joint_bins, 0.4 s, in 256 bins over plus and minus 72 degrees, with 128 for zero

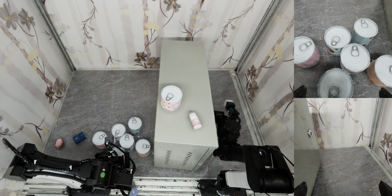R joints -1 79 9 67 7 2, 355 -327 164, 99 -12 -8, -12 -99 -3, 94. L joints -94 57 36 -73 -48 -99, 122 179 134, 76 -2 -65, 2 -100 5, 93. Camera -118 14 926, 56 3 -83, 3 -100 -2

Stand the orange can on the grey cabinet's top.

128 128 128 128 128 128 255 128 129 128 128 127 128 255
